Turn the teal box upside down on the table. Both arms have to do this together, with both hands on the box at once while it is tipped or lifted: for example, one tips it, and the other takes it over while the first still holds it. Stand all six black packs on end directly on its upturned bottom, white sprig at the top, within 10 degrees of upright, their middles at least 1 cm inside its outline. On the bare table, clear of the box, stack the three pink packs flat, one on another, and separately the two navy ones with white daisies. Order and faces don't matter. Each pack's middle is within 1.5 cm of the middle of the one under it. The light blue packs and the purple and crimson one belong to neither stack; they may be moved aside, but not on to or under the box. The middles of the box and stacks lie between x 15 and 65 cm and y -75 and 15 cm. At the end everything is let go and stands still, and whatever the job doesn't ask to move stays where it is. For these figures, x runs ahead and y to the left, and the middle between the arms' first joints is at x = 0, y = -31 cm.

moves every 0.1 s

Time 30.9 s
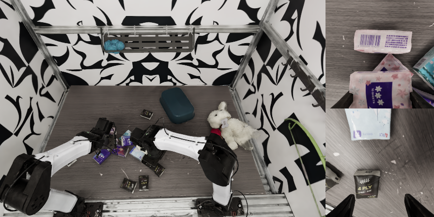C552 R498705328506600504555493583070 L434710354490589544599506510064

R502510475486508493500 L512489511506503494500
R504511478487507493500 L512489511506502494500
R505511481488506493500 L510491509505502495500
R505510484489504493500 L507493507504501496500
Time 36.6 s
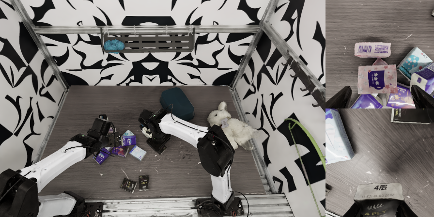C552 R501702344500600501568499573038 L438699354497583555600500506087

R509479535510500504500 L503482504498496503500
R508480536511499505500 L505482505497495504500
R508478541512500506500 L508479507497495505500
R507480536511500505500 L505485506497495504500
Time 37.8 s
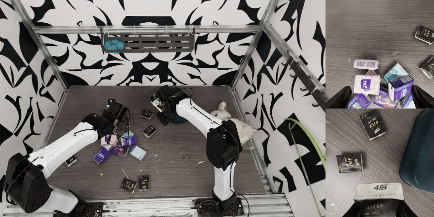C552 R508690378483594530575492566038 L448681363486581557599509512087

R504490549513502509500 L513489506498493508500
R502491544512501509500 L511492504498493508500
R500490545513501510500 L512496502498493508500
R500489546515501511500 L514499501498492509500
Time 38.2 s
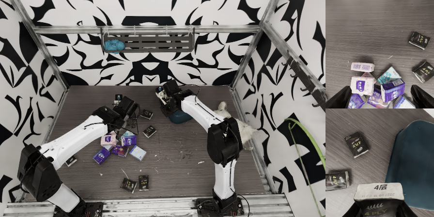C552 R512688393477587543579491561038 L456677366480580557598514515087

R499490540513500509500 L511501501498493508500
R500489543515501510500 L513506499498493509500
R501489545516501511500 L512510496498492510500
R499491537513500509500 L508510497498493508500
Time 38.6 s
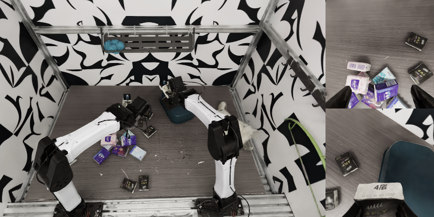C552 R513685405470578554582491557038 L463678367474579556596519518087

R501492538514501510500 L508514494499493509500
R501493540515501510500 L505517492499492509500
R502492544518502512500 L505520491500492510500
R504494545519503513500 L505524489500492511500
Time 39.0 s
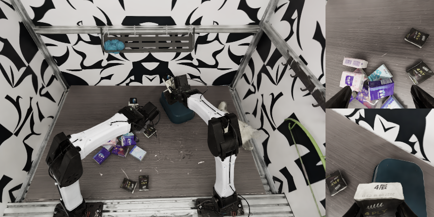C552 R515683416465567566584491554038 L467683365467577555594525522087

R505496543519504514500 L500524487500492511500
R504494542519504515500 L496523487501491512500
R503492540519504515500 L493522487501492512500
R503491539520504515500 L491523485501492512500
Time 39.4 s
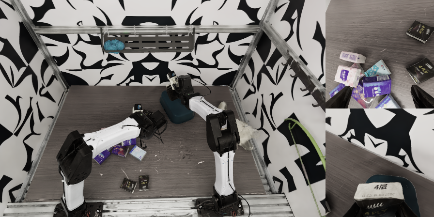C552 R517684427462553575587493549038 L470688363461574554592529527087

R503492536520504515500 L490524485500493511500
R504493534520504515500 L489525484499494511500
R504495530519504515500 L488524487499495510500
R504496527519504515500 L488522488499496509500
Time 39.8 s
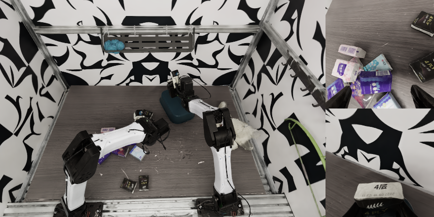C552 R519684438460533586590497543038 L470695359455572553589533531087

R502494518514502511500 L489516492499497508500
R501498510511501509500 L491512494499498506500
R501499505509501507500 L492509496499498506500
R501504504508501506500 L491509495499498506500
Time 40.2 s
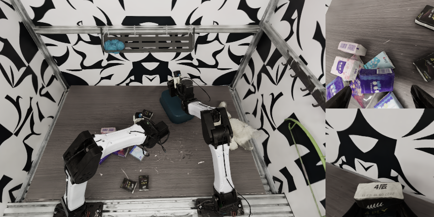C552 R519684441460522589591499541038 L469697357454572552589534531087

R501509503505501504500 L491508496499498506500
R501513502503500503500 L490509496499498506500
R501512500502500502500 L490509497499499506500
R502511500 L490509497499499506500
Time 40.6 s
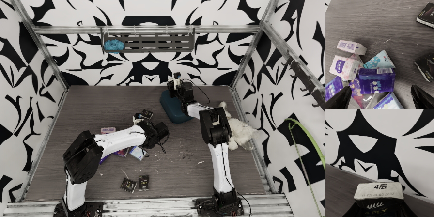C552 R519686442460519589591499541038 L469699357454572552588534532087

R502513500 L489508497499499506500
R501513500 L490506498499499506500
R501512500 L491505498499499506500
R501510499 L492503498499499506500
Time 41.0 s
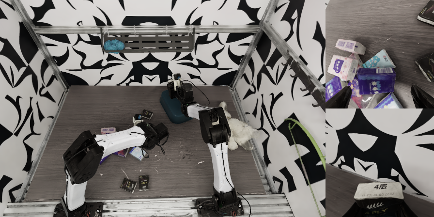C552 R519688442460519590591499541038 L468700357454572552588534532087

R501508499 L492503497499499506500
R501507500 L491503497499499506500
R501507500 L491503497499499506500
R501507500 L492503497498499506500
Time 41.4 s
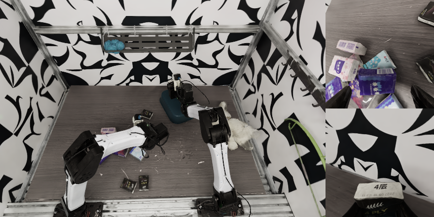C552 R519688442460518590591499541038 L468700357453571553588535532087

R501506500 L493504497498499505500
R501505500 L495503497498499504500
L498501498
hold
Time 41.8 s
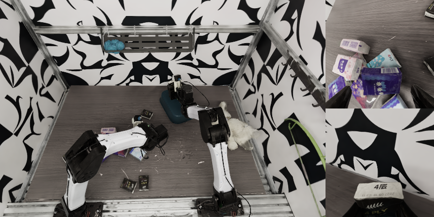C552 R520690442459518590591500541038 L466701356449569551586540532087

hold
L501499501
L502499502
L502499502
L502499501
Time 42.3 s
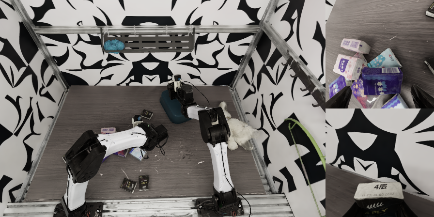C552 R520689442459517590591500541038 L466701356449569551586540532087

L502499501
hold
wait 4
L501505502
L501510504499501499500
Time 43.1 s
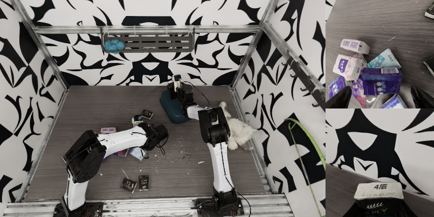C552 R520689442459517590591500541038 L466701356449569551586539532087

L499519507498502498500
L496526510497502498500
L490528506497502498500
L488526503496502498500
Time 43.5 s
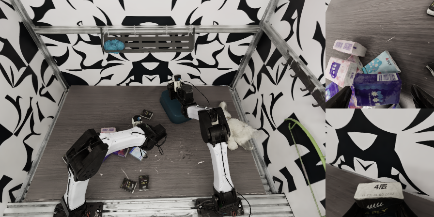C552 R520689442459517590591500541038 L464706358450570551586540531087

L490520499497502498500
L494512500498501497500
R501501501500501501500 L497507500499501496500
R501502502 L497505499499501496500
